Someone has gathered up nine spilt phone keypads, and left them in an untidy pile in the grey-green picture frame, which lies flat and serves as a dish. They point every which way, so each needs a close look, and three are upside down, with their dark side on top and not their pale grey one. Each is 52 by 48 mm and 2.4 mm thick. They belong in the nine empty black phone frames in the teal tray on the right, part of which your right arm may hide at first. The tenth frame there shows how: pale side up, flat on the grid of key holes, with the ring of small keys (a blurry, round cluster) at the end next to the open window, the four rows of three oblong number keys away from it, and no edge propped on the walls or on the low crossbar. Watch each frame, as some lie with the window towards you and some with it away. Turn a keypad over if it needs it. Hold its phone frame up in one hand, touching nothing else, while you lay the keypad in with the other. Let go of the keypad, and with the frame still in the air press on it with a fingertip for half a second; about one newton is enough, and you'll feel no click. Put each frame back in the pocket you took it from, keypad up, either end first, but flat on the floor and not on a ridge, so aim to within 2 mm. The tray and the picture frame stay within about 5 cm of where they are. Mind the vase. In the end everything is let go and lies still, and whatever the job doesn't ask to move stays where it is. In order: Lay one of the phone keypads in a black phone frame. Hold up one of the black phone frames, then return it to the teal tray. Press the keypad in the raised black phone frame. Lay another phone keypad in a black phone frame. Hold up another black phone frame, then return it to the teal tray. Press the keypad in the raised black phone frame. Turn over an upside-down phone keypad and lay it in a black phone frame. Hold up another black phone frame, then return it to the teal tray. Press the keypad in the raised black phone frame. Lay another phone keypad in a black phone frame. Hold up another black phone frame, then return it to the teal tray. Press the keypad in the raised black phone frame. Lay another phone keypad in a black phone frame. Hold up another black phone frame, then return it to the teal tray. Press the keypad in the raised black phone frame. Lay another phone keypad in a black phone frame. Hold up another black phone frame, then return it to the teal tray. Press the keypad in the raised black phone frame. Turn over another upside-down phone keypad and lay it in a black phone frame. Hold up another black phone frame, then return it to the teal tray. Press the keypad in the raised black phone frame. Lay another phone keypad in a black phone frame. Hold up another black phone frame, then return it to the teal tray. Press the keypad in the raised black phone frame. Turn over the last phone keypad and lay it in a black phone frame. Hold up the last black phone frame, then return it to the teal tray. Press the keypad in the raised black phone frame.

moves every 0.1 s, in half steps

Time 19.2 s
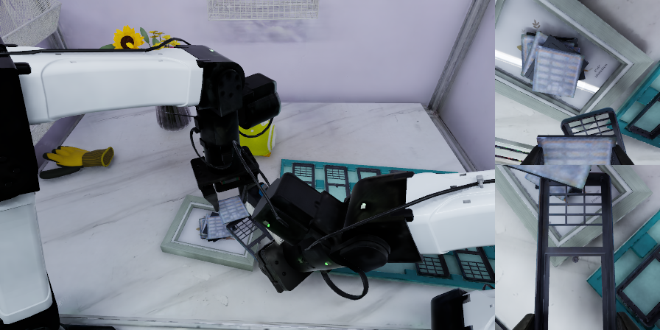C543 R505623324467586540576499564054 L487609347505600493591499542047

L517524491495446504500
L514524492495452504500
L510526490494456506500
L508526491494470506500
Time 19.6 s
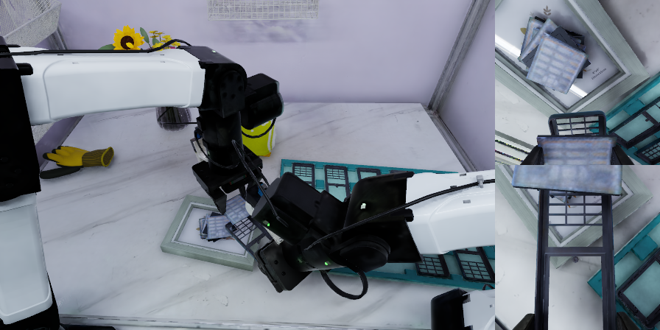C543 R504623324467585540576499565054 L488609346507600494578499563047

L506526490494482506500
L506526490494492506500
L504526489494498506500
L503526490494500506500
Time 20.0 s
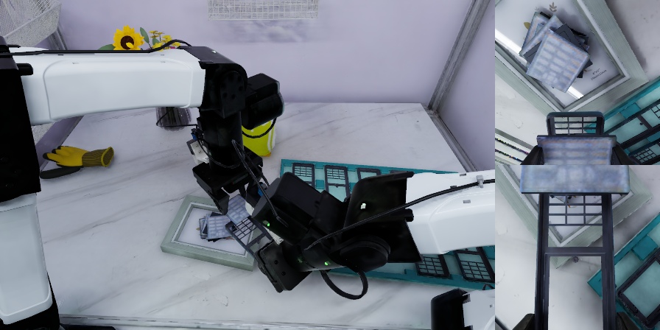C543 R504623324467585540576499565054 L488609346507600494574499567047

L503526490494502506500
L502522492495502504500
L501514494
L498506496
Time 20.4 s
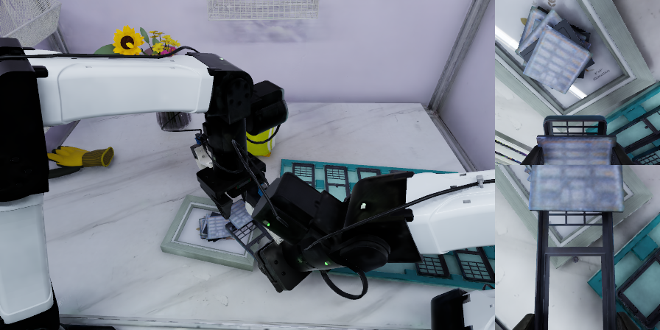C543 R504623324467585540576499565054 L489611345506600492574501567047

L496504495
L495504497
hold
hold
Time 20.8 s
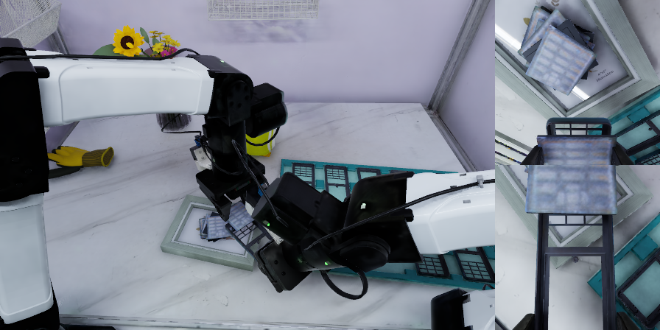C543 R504623324467585540576499565054 L489612345505599491574502567047

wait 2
L505506496502498501500
L508514491
L510518490499496502500
L507512495
L507512500502494501500
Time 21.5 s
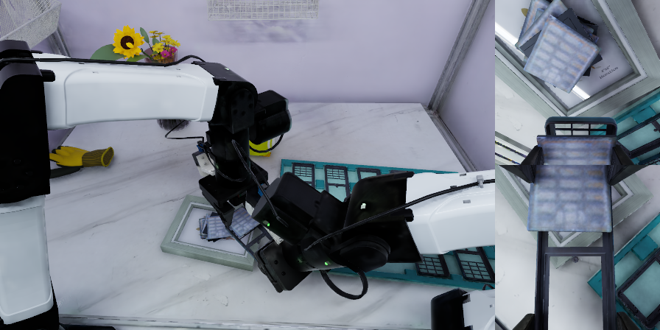C543 R504623324467585540576499565054 L490614343504599491574503567047

L506512497502494501500
L508516493502494501500
L506512497
L505512499
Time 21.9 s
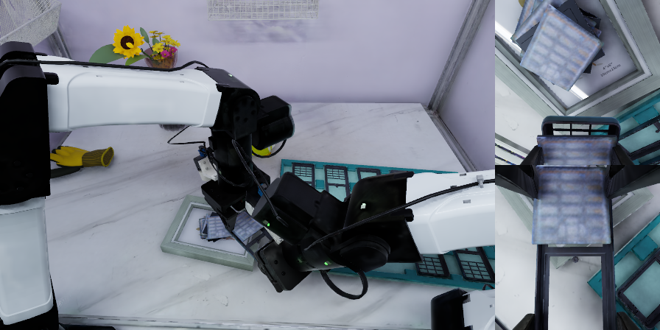C543 R504623324467585540576499565054 L491616342505600491573503569047

L504512500501494503500
L503510499
L502508501
L501504503
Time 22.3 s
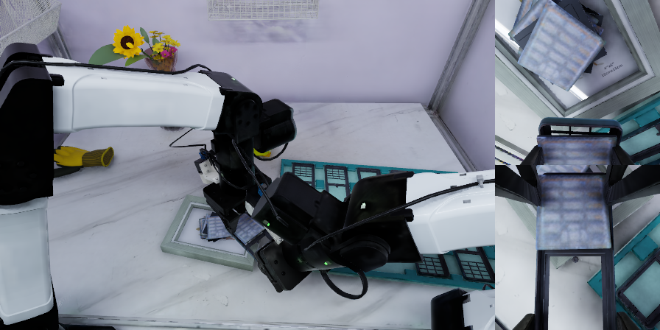C543 R504623324467585540576499565054 L491617342504599491572503570047

hold
hold
hold
hold
hold
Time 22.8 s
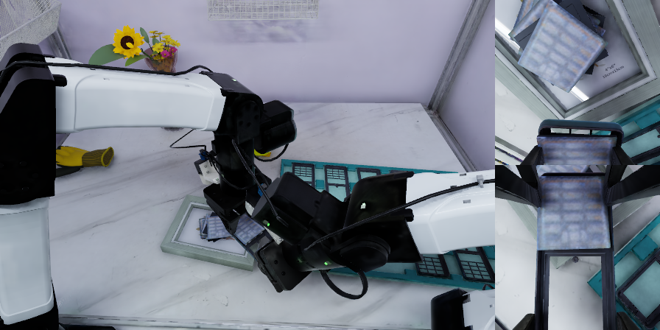C543 R504623324467585540576499565054 L491617342504600491571504570047

hold
hold
hold
hold
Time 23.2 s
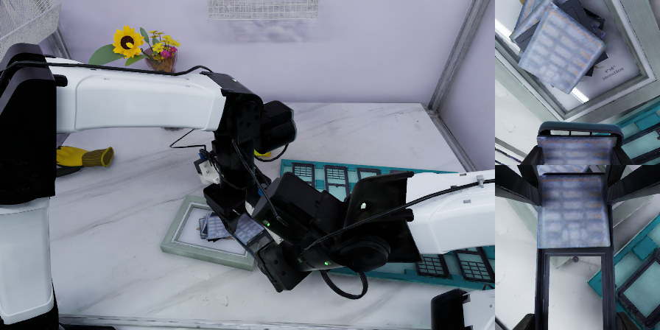C543 R504622324467585540576499565054 L491617342503600491571504570047

hold
hold
hold
hold
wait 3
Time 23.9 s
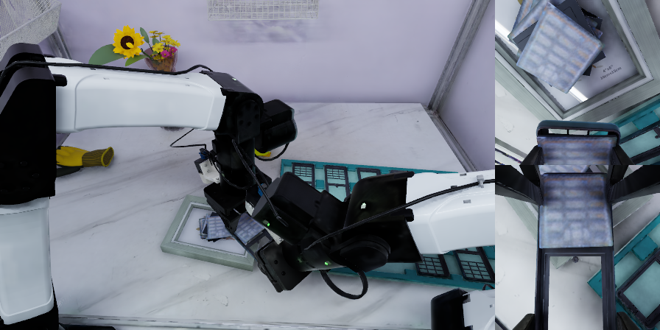C543 R504622324467585540576499565054 L491617342504600492571503570047

L498500499500502500514
L500500500500502500509
hold
hold
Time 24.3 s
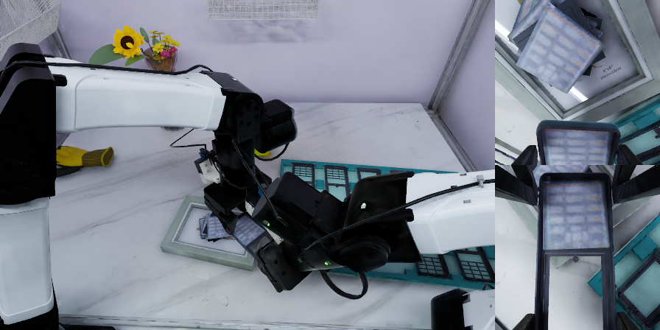C543 R504622324467585540576499565054 L491617342504600492571503570056

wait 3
L498492499
L497486498
L488482489
L479482481
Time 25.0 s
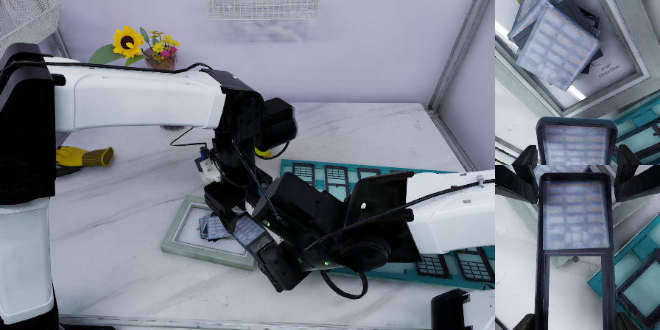C543 R504622324467585540576499565054 L491616342504600492571503570056

L477484480
L472486477
L471486479
L473490480
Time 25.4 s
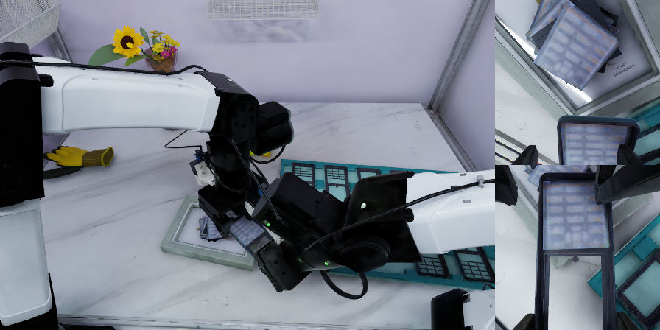C543 R504622324467585540576499565054 L489616339502600491572505569056

L476490482
L485490487
L487494490503498495500
L491500492503498495500
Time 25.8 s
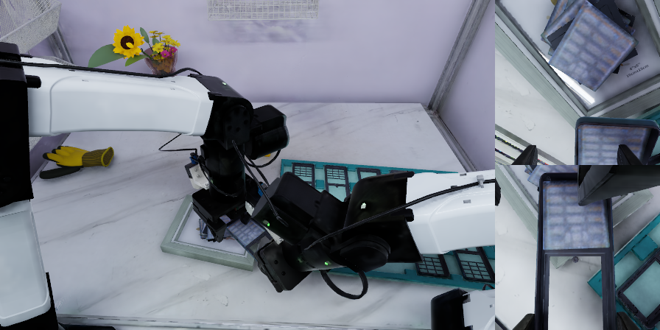C543 R504622324467585540576499565054 L486617337502600490572506569056

L491500492503496495500
L495496497503496495500
L497492498503496495500
L497488498503498495500
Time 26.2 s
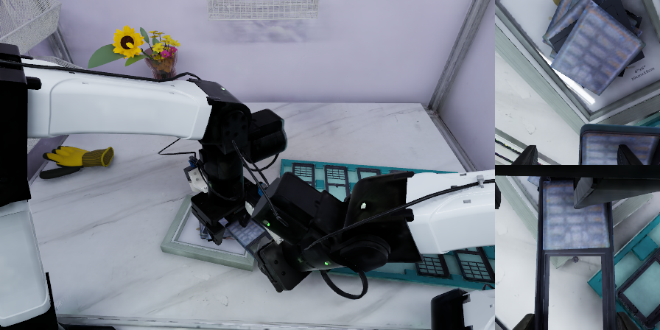C543 R504622324467585540576499565054 L486618337502600490572505569056

L495488497503498495500
L495488497
L497490498
L498494499
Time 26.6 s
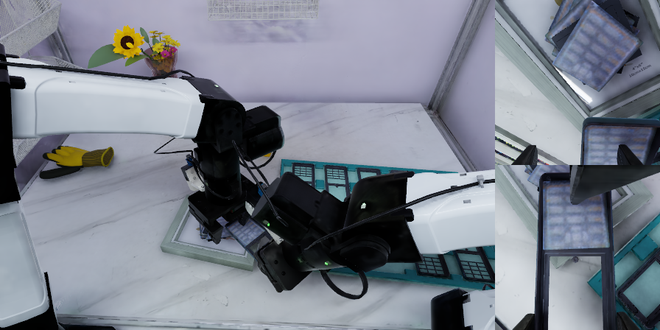C543 R504622324467585540576499565054 L486616337504600492572503569056

hold
hold
hold
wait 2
L500510500
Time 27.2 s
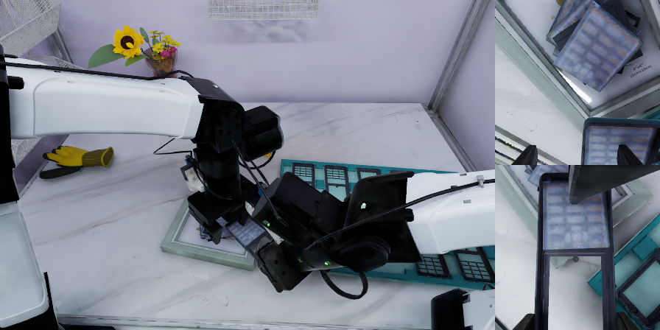C543 R504622324467585540576499565054 L485617337504600492572503570056

L500522500
L500532500
L503536502
L505526503
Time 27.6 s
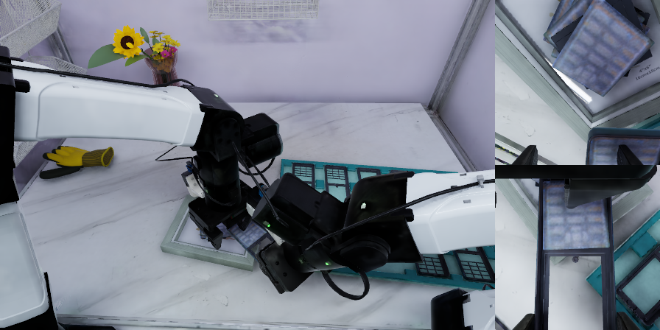C543 R505623323468586539576498565054 L486620336505600492572502569056

R495498501 L500520504
R491496504 L498516503
R491494504 L495516504
R491494504 L495514504
R491494504 L495514504
R490494506 L496514502
R493494505 L496514502
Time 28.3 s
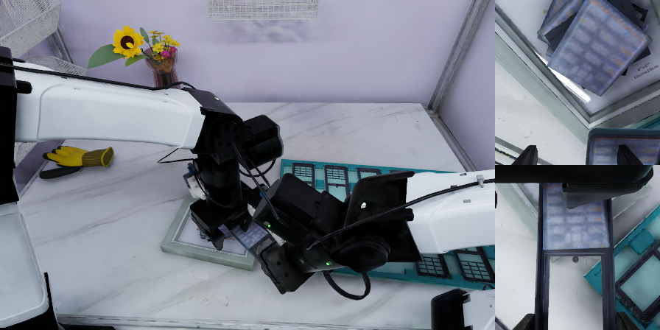C543 R506623323469587539576498565054 L486620336506600492572501569056

R491494504 L495514501
R491494504 L495512501
R491494504 L495496501
R491494504 L493480500497498505500
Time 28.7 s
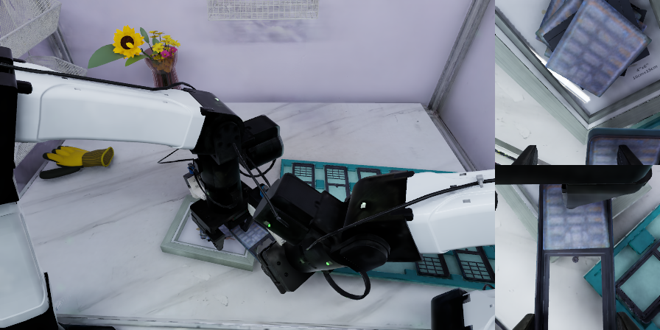C543 R506623324469587539576498565054 L486620336506600493572501569056

R491494504 L493470500497498505500
R494496503 L496464500
L501470498
R505504499 L507478495
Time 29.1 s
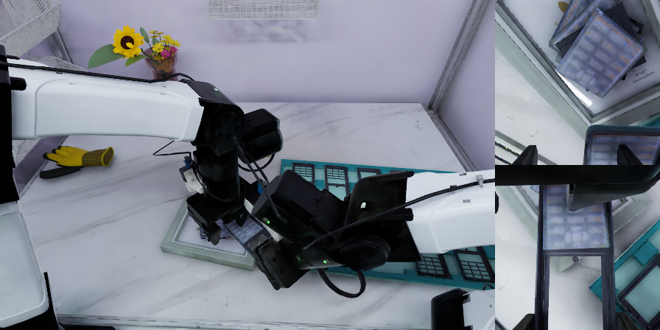C543 R503622325465584541576500565054 L485617337502600493571503570056

R512506495497500494490 L507484495
R512508495497500494490 L508484493
R512508495497500494490 L510486494
R512508495497500494490 L510486494
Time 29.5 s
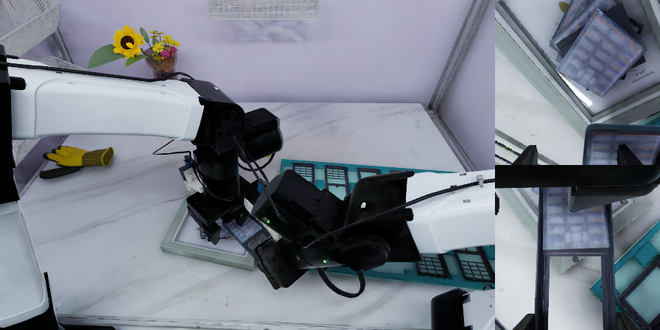C543 R503622325465584541576501565054 L485617337503600493571503570056

R512508495497500494490 L507486495
R513508494497500494490 L505490496
R513508494497500494490 L502494497
R512508495497500494490 L501496498
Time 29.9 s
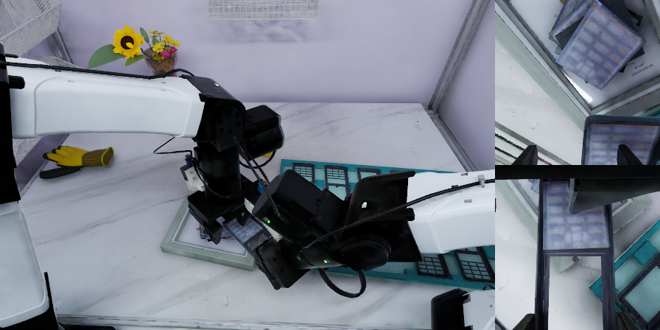C543 R504622325465584541576500565054 L485616336503600491571504570056

R509508496497500494490 L502496501
R506506497
R503504499
hold
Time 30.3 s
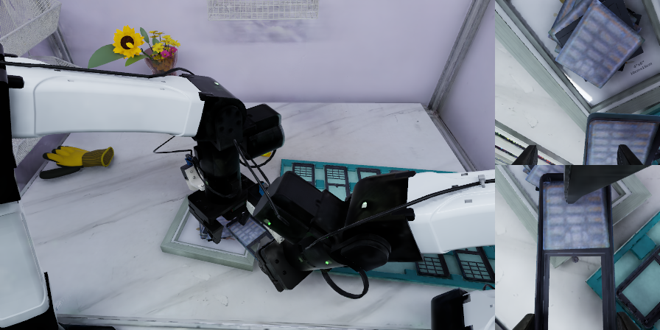C543 R505622324467586540576499565054 L486616336504600491571504570056

hold
hold
hold
hold
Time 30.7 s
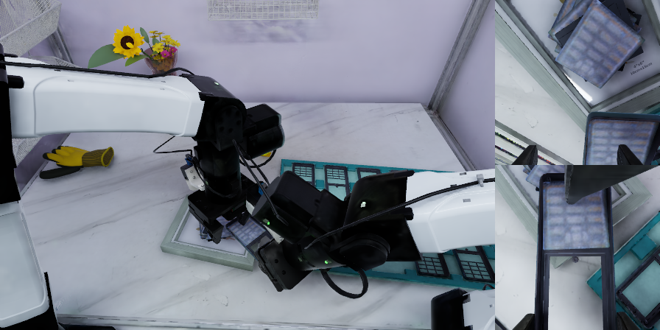C543 R505623324467586540576499565054 L486616336504600491571504570056

hold
L496486502
R498502499 L494472506
R507504500 L484460516
R514506499 L473454526
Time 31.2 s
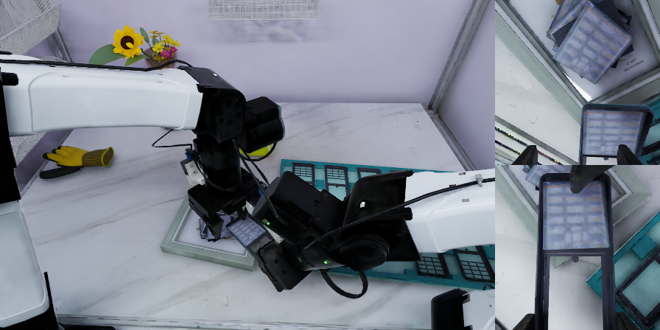C543 R505623324467586540576499565054 L486612338504600491571503570056

R538502499501512503490 L473466519
R559500497501524503490 L479476509
R587504501500534500490 L484488504502514501506
R604512507500540496490 L483490513503524499506
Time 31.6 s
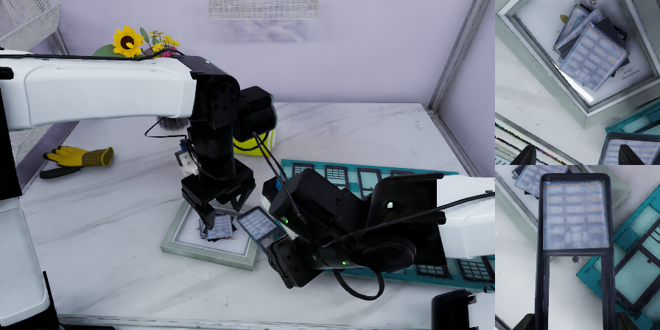C543 R511620325467584544582502557054 L483610340503599490573505569060

R596520505500536493490 L486492517505524499500
R599526504498536492490 L487500523505528499500
R601528505498536492490 L489510524507532500500
R607528506498538492490 L490516526507534500500
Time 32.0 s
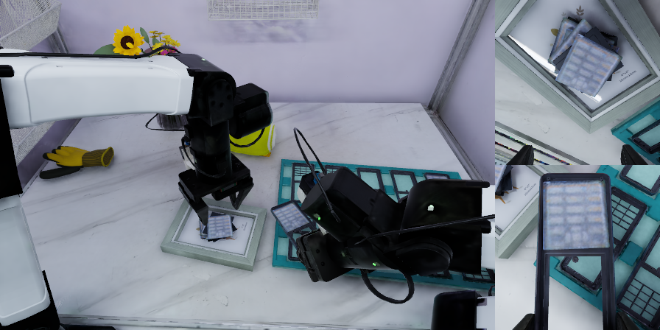C543 R524620327475583549591503542054 L482610343503600491581503558061

R608530504498536492490 L490528529507536500500
R606532503497536494490 L491542527507538500500
R603536501497534494490 L491548525506538501500
R599540499495532493490 L494548522506538501500
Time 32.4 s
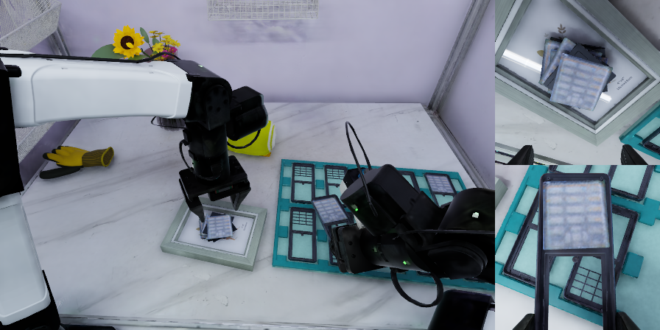C543 R539621331485582555598504521054 L481614346503600493590501543061

R592542497495528493490 L497544521506536501500
R584544495493524492490 L496540519506532501500
R556538491492512493490 L495532516505524503500
R541536489493508496490 L496530511505520503500
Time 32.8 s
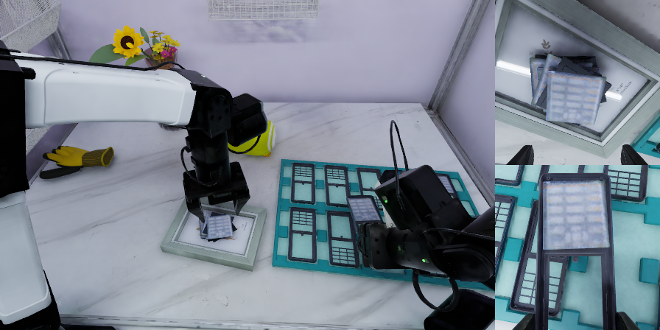C543 R552624333495582557600503503054 L482618348502600494595500530061

R534536489493508496490 L496526511503518502500
R533538491495508497490 L493526508503518502500
R529534494495508497490 L493526508502516504500
R522530494497506498490 L493524505502514504500
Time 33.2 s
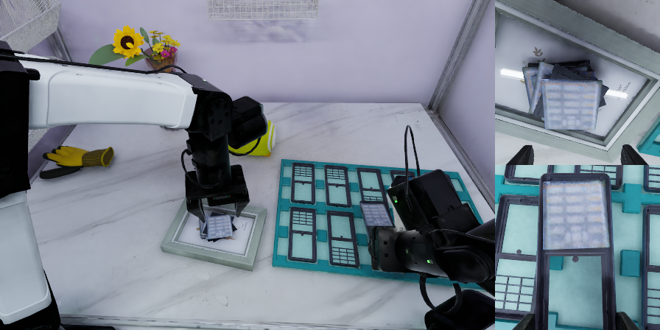C543 R558627332501583555600502496054 L482619348502600495598499522061

R511522497 L494520506502508504500
R505522499500504500490 L493518505502504504500
R505524499502506501490 L493518505
R508528498499510502490 L494518503
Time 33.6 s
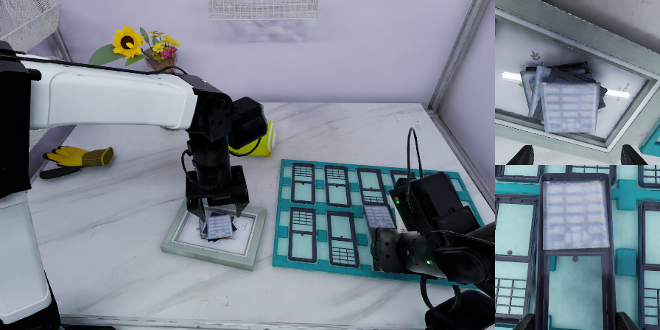C543 R559629332501583555600502494054 L482620348502600495598499519061

R514530499500516500490 L494518503
R513526501502514501490 L494514503
R512522500500512500490 L498508503
R509518501501508498490 L498502503
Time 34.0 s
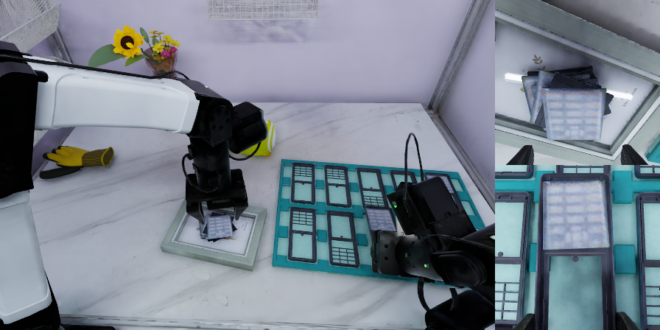C543 R559631333503584555599503490054 L481621349500600496598501519061

R507514500501506498490
R507514500
R508514498
R506514497
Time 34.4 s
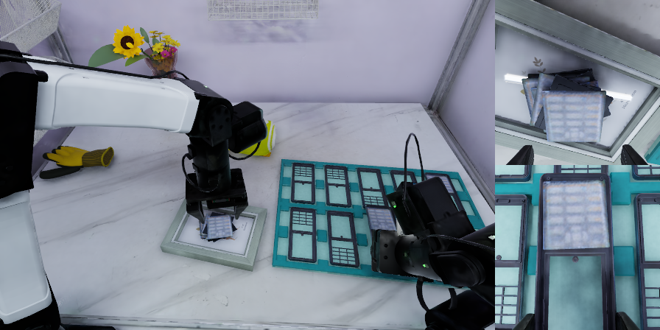C543 R560632333504583555599503489054 L481621349500600496598500519061

R505512496
R504506498
hold
hold
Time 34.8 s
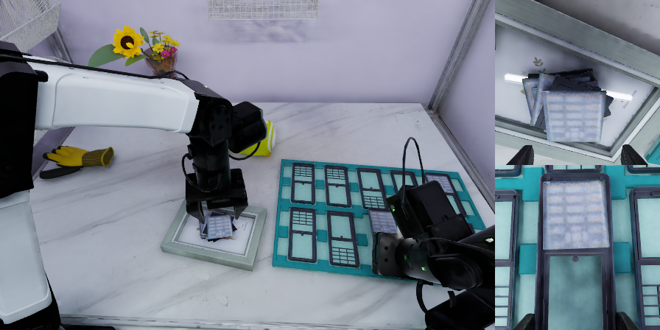C543 R561633332505584555599502487054 L481621349500600496598500519061

hold
hold
hold
hold
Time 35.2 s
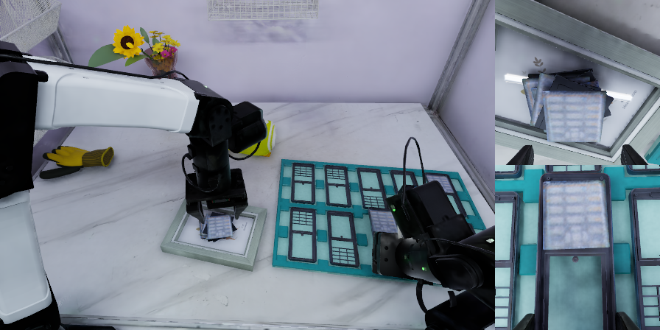C543 R561633333505583555599502487054 L481621349500600496598500519061

hold
R500510500 L498514499
R500518500497500501490 L497526501
R500518500 L498528503
R496512502 L503526506
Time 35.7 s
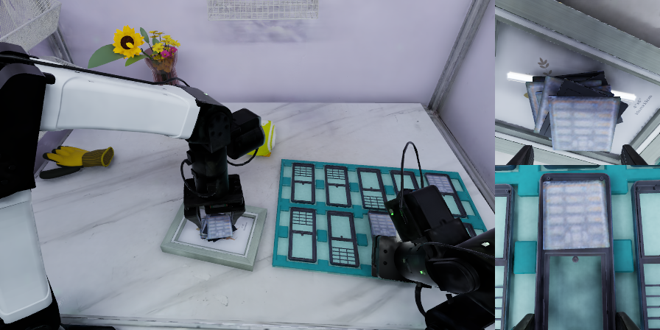C543 R561635332506584555599502487054 L479625348499600495598502519061

R496508502 L508522509
R496508502 L507522508
R496508500 L507514508
R496506500 L507512508
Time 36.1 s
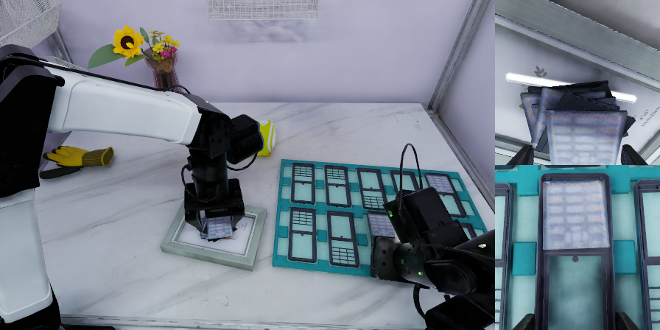C543 R561636333506583555599502487054 L479628349499600495598502519061

R497506501 L508512507
R498504499 L506510506
R498504499 L505508503
R497504498496498500490 L507504504
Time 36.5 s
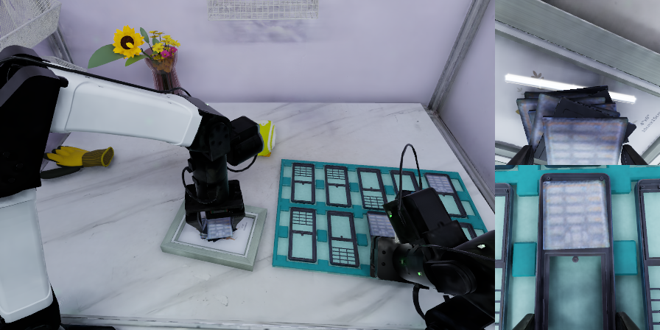C543 R561636333505583555599502487054 L479629349499600495598502519062

R497506498 L507502504
R497506498 L505502503
R497504501 L505502503
R496506502 L505502503
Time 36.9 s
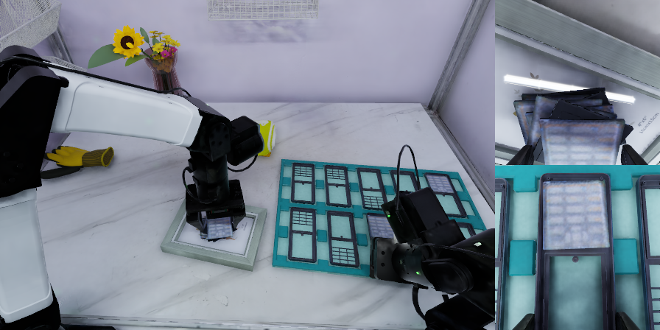C543 R561637333506584554599501487054 L480629349500600496598501519062

R497508501498498503490
R497508501
R496504500
R497504498
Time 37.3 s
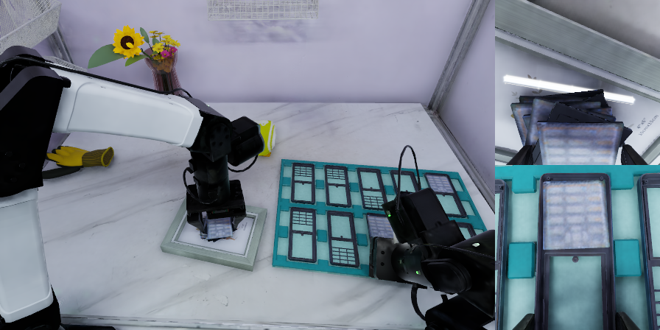C543 R561637333505584554599503486054 L480629350500600496598501519062

R497504498
R497504498
R498504496
R498502496
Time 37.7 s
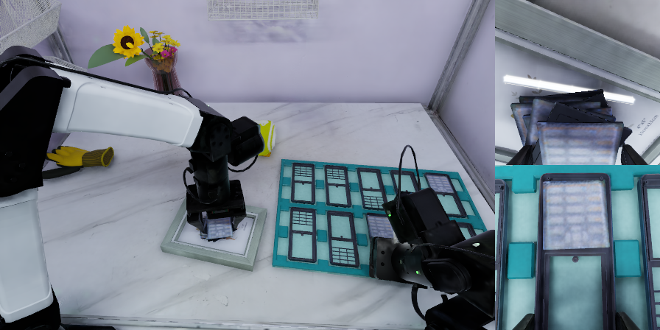C543 R561637333505584554599502487054 L480629350500600496598501519062

R498502496
R498502496
R498502496
R498502496
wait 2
R498502496 L500496500
R494502494
R496502495
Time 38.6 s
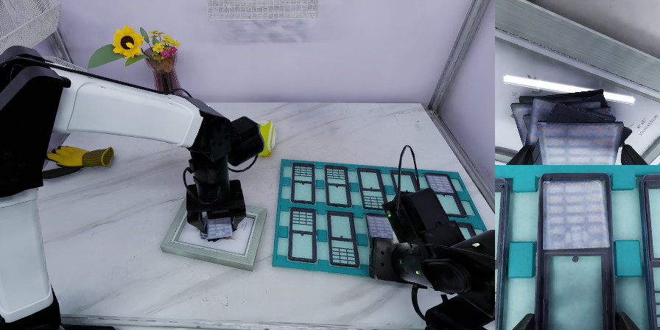C543 R560638333505584554599502488054 L480629350500600496598501519062

R496502495
R500502496
R500502496
R502502497
